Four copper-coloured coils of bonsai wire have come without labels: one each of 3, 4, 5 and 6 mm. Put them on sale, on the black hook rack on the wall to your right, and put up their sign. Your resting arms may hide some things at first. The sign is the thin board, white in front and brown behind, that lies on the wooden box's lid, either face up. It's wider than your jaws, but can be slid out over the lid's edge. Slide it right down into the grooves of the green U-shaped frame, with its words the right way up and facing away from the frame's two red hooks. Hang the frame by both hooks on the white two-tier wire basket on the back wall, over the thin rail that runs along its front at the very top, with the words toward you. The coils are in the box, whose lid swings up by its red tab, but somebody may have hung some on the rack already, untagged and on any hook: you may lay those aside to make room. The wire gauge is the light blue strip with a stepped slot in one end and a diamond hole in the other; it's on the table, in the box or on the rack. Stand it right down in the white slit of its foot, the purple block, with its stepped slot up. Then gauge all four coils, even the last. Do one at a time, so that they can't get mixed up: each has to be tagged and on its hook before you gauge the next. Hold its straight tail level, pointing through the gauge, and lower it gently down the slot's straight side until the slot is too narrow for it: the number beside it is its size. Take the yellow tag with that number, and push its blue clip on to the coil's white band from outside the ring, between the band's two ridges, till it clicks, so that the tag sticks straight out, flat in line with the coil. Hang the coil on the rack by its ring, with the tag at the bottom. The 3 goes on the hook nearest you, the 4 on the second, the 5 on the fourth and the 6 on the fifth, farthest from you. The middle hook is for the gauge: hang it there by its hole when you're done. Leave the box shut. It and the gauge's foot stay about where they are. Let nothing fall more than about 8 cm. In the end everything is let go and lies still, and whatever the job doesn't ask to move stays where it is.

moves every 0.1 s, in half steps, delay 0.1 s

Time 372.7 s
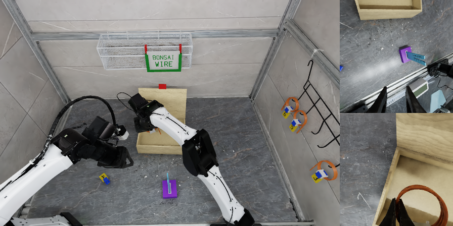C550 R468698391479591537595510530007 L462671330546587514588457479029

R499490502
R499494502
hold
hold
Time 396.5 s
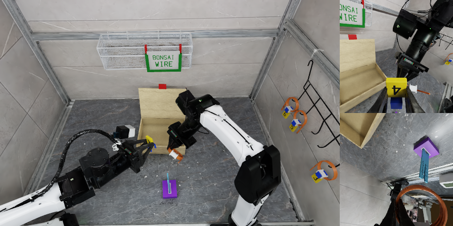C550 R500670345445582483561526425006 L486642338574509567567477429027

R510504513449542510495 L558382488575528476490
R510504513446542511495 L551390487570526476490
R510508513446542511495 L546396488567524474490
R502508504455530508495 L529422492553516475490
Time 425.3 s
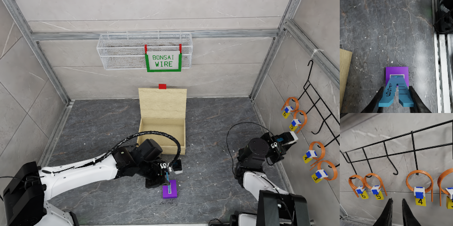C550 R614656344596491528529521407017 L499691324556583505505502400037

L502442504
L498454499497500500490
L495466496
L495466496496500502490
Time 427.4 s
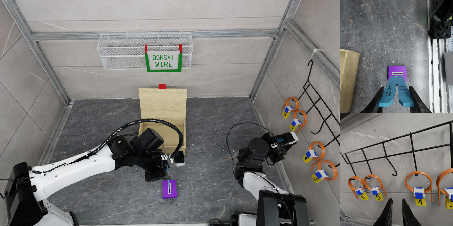C550 R614657344596492528529520406035 L499680324554584504505501400037

R427496506489486543522 L504480518512500479490
R423496500487488548500 L501476518513500474490
R423522495475490551500 L500470523517498472490
R415534489467488555500 L503464525519500469490
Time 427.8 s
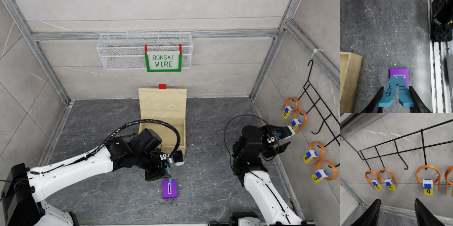C550 R603653349592508539536527411056 L500679326560580507506504400037

R405526481467488558500 L505464527519500469490
R400520475469488562500 L506466528519500469490
R397518469468486564500 L506466528519500469490
R397518462468488564500 L507464526520500468490
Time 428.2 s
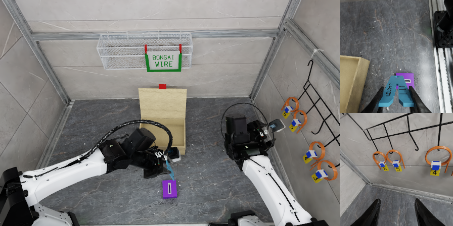C550 R590654353582533547539528412056 L500676330568572512508509401037

R405518455467490561500 L507462526520500468490
R419520454468492556500 L506460528522500466490
R428518458470492550500 L506458528523500467490
R428510468473490547500 L506460528523500467490
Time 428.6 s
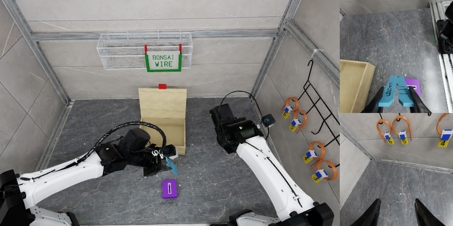C550 R574655351563561548538529412056 L500675333575563517511514402037

R422504476476488547500 L506458528525500466490
R421502481476486547500 L506458528525500466490
R420500482478486547500 L505456527525500466490
R417498485478484547500 L505454527525500466490
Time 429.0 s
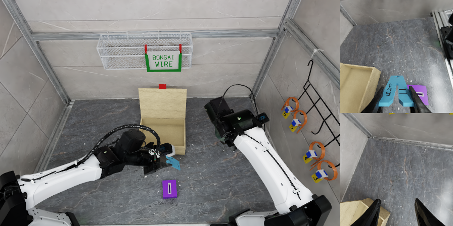C550 R562655351542579545538530413056 L501674336581554521513519403037

R416496487478484547500 L505452527526500464490
R413494487480482548500 L505454527526498464490
R413494487480482548500 L503454525526498464490
R412494486480482548500 L503456525524498463490
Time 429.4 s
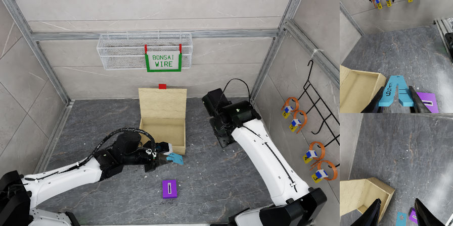C550 R549655352517590541538533413056 L502672339587542525516525404037

R410492488480482548500 L502458527523498465490
R409492489480482548500 L503464528523498465490
R409490489482482549500 L503470528522498466490
R409486489483482550500 L500474526520498468490
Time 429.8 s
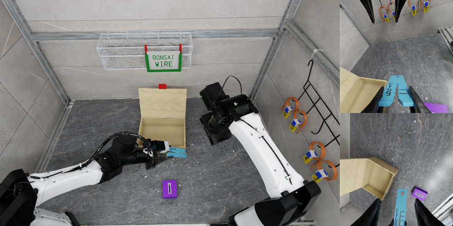C550 R535656352491594533537534414056 L502670343591529529520530407037

R408484491483482550500 L499472524522496466490
R410480498486482550500 L497468523522496466490
R432480499490486538500 L496468518518498471490
R443486504494490531500 L495468519518498471490
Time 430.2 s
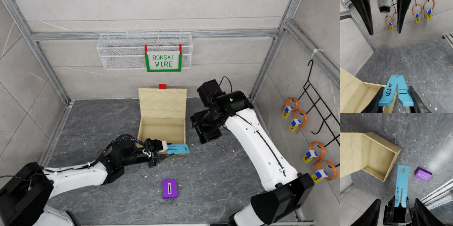C550 R523656351468592523537534414056 L503670346593518531524533409037

R451490504497492526500 L494468518520498472490
R463492504499496520500 L492474514516498477490
R472504503500498513500 L490478513516496477490
R479516501 L490474513516496477490
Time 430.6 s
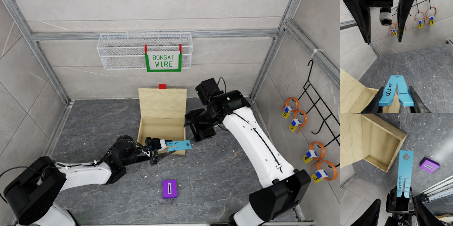C550 R518656353458588521536537414056 L504668348595508532527535410037

R483518502 L490478513516496477490
R486508502 L488482508512496482490
R488506503 L487480507512496482490
R489508501 L487480507512496482490
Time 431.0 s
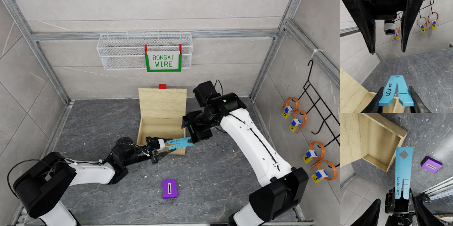C550 R516658353457588521535538414056 L504668350595500532530537412037

R490514500 L485484509512496482490
R489514501 L485486509511496483490
R492512501 L485484506510496485490
R494506501 L486482504508496486490
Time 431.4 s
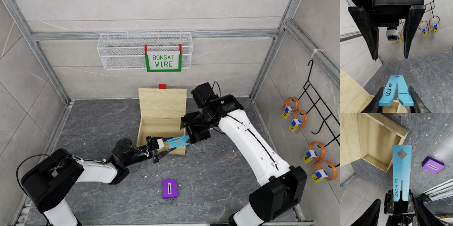C550 R514661354457588521535537414056 L504668351594495533532538413037

R496504499 L486484502506496489490
L486488502506496492490
L486490502505496494490
R498500496 L486492502505496494490
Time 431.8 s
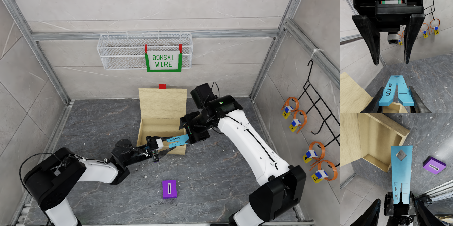C550 R514661354457588521535538414056 L504666351594492533533539414037

R498500496 L488494503504496495490
L492496501
L496498502
hold
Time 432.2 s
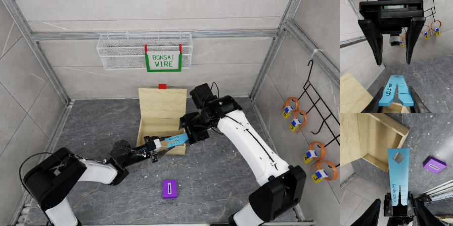C550 R514661354456588521535538414056 L503666351594489533535540415037

hold
hold
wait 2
R494518501504500498500
R486532502506500499500
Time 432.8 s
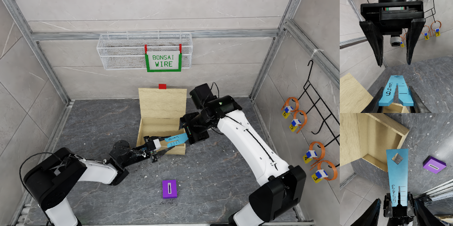C550 R514661354457588521535537414056 L503665351594489533535540415037

R485536503508500499500
R484520510512502504500
R485504519515502507500
R485498519513502506500
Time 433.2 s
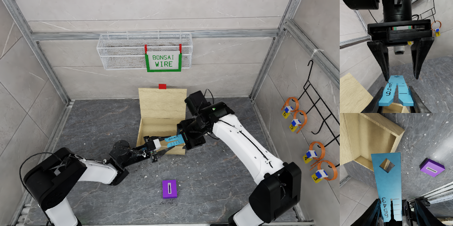C550 R511670353459589519537535414056 L503665351594489533535540415037

R488498516512502504500
R489500514509502505500
R491506511508502503500
R491506511508502503500
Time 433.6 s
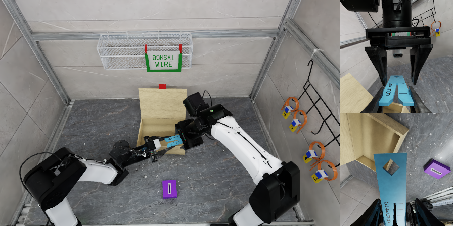C550 R510671354458588521536537415056 L503665351594489533535540415037

R490508513508500503500
R491502511508500503500
R494498511505500504500
R495496509
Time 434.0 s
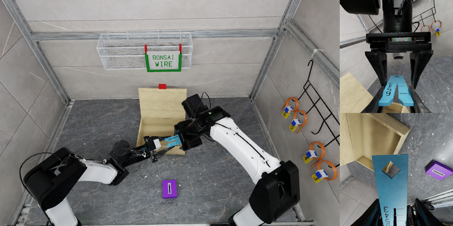C550 R509672355458588522536539415056 L503666351594489533535540415037

R497496508
R497496508
R497496508
R499498507
R498498506
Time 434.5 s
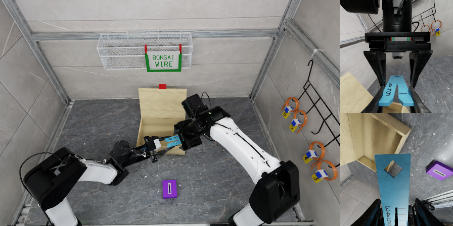C550 R509672355457587523536539415056 L503666351594489533535540415037

R499498504
hold
hold
hold
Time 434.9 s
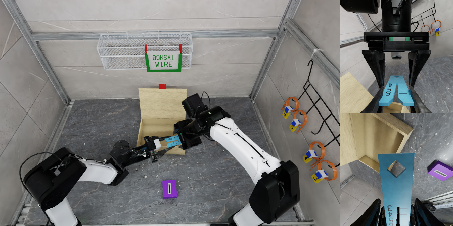C550 R508672355457587523535540416056 L503666351594489533535540415037

R500500500500500500460
R500502500500500500460
R500502500500500500462
R500500500500500500464
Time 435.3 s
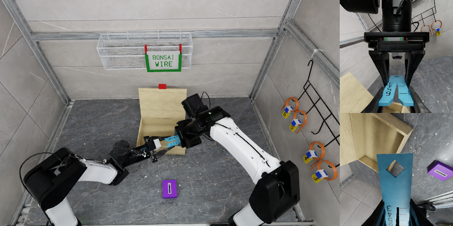C550 R508672355457587523535540416038 L503666352594489534535540415037

R500500500500500500464
R500500500500500500464
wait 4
L500500497500502500520
L500500497500502500520
L501500498500502500519
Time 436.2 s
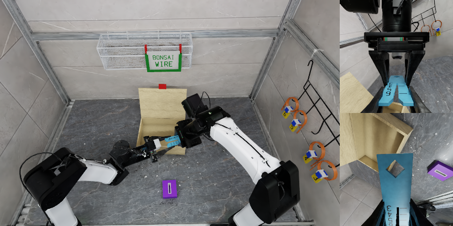C550 R508672355457587523535540416038 L503666352594489534535540415055

L500500500
hold
hold
hold
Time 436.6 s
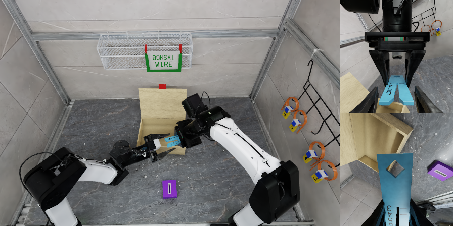C550 R508672355457587523535540416038 L502666352594489534535540415056

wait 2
L478502493
L454504484
L429506474
L416492464
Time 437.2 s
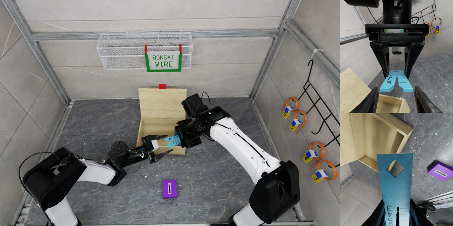C550 R508672355457587523535540416038 L497671351593494535535538414056

L430472465508502493500
R531498499503506487490 L452466477509504492500
R562496498504512472490 L472470488508504493500
R562496496504512472490 L483478492504504495500
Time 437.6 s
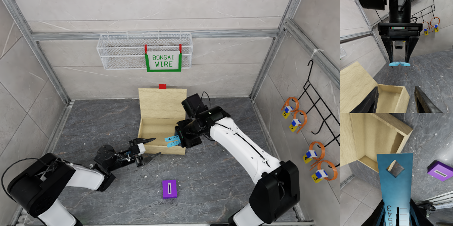C550 R510673356460589524536539415038 L488669349593491535536539415056

R580488492503514467490 L488478506498496496500
R592478494504514462490 L492474519492486497500
R580474492505510468490 L494476521492486497500
R586468491507510465490 L497472539487474497500
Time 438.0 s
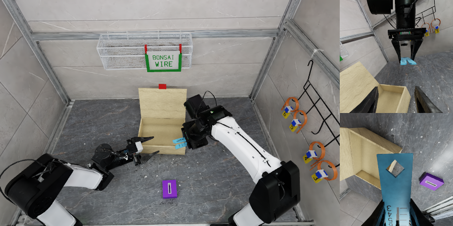C550 R521674356477594525535532412038 L486667351592491538538537415056

R594470488508512461490 L502470552481466498500
R581470488509510466490 L501472550484468498500
R590466490509512463490 L502472552481464498500
R597466490509512459490 L500480558476460499500
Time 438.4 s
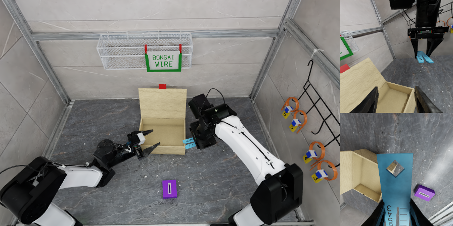C550 R531673355493596528535528411038 L487664358586494550550531419056

R584468490507510465490 L500480548478466498500
R591468488505512461490 L499474553478462498500
R600466487506514457490 L497474556477458500500
R587468487506512464490 L497474546481466498500
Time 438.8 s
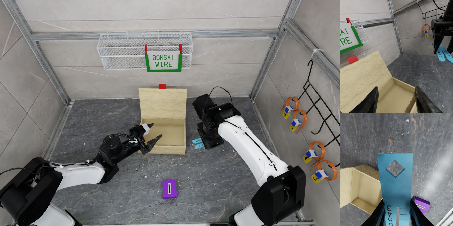C550 R542673355511595529533524409038 L488663366576501565563523425056

R594466488507512459490 L494472549480462499500
R601466485506512457490 L493476553477460500500
R586470484505510461490 L496474543481466498500
R595472480504512457490 L497476546481464498500
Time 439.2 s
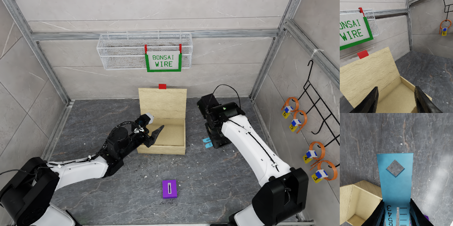C550 R553670356527591531530522407038 L489658375565506576574516435056

R601476478502514453490 L495490552474460500500
R591480478499512459490 L496496543478466503500
R597478477499514456490 L497494546476464501500
R601474478500514452490 L494500549472460503500
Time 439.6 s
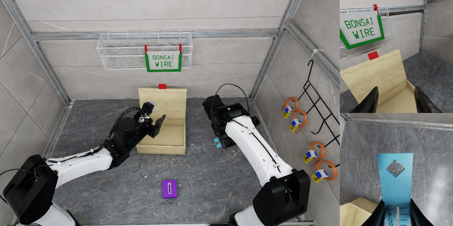C550 R564669355543585529527519406038 L488655382552512584584510447056

R587474477501510457490 L498500542478466503500
R593470479500512454490 L496498543476464501500
R598466483503512451490 L492502545473460505500
R586468484504512457490 L496500538478466503500
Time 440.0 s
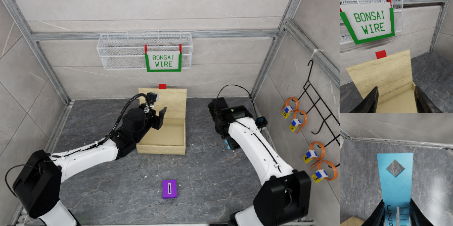C550 R575669354559577526523514404038 L489653391538521590592505461056

R591468485503512454490 L494498536476464504500
R594464485503512451490 L490502538473460505500
R581464485502512456490 L494500533476466504500
R588462486502512453490 L492502532475464506500
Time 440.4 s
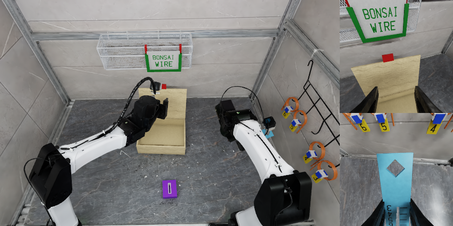C550 R588669353572566521518511402038 L490649399523529593597501476056

R591458488504514450490 L488506531471460508500
R578464485502512456490 L492506527475466506500
R585458486503514454490 L488520518481474508500
R583456489504512453490 L481538511484484510500
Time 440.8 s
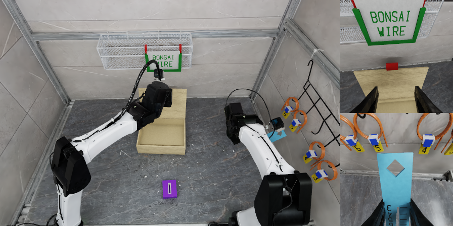C550 R598668353583553517515509401038 L491647406510537592599498490056

R567458489504510460490 L485530509488488508500
R559462490504508470490 L490522515492492507500
R549464496503504477490 L491514524496494505500
R552472493501502483490 L490512533499494504500
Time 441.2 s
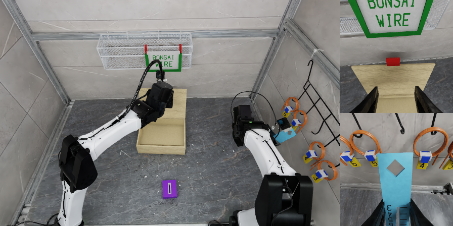C550 R607667353589543515513508401038 L491652408507542591600500492056

R551476490501504486490 L490514535499496504500
R536476493502502488490 L494512523
R527478495502500491490 L497504510
R522482497503500492490 L500496500
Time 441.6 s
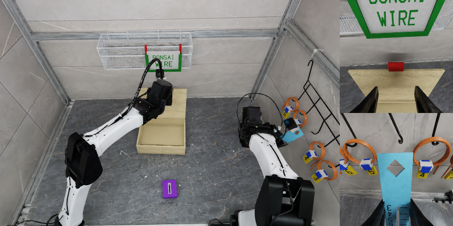C550 R614667352591540514512507401038 L490655413505543590600500495056

R525484494502500494490 L500490497
R522486495 L498490499
R517484495 L498494499
R517484495
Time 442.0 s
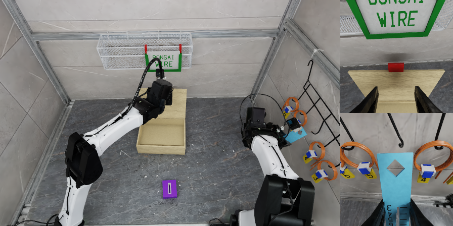C550 R617667352591539514512506401038 L490654413505542591600500494056

R518484494
R518486494
R512484494
R507482495
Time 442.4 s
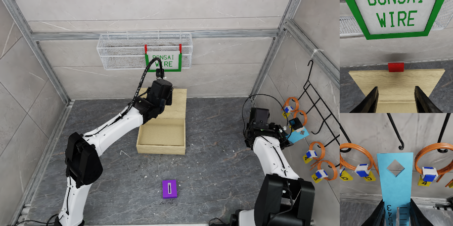C550 R619668352591539514512506401038 L490654413505543590600501494056

R503482492
R502484491
R502484491
R502484491
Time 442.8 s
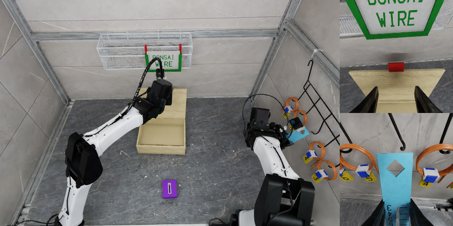C550 R619668353591539514513506401038 L490654413505543590600501494056

R503484492
R502490494
R502496497
hold
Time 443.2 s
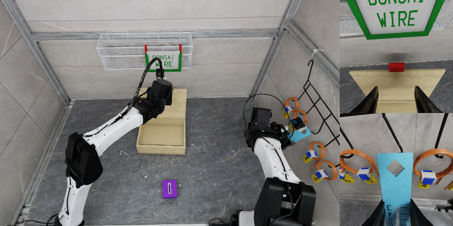C550 R619666352591538515513508401038 L490654413505542590600502494056

hold
R505500497 L502504517
R510500497501500498490 L503510535
R512500497 L504518549
R512496502 L499530556
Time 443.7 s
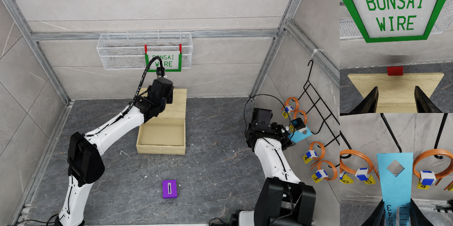C550 R621666351592537514512507401038 L491653417504540591600500495056

R506494505 L497532539
R507496508504496501490 L500526528
R508498506504494501490 L504518521
R511500506503494502490 L507512523
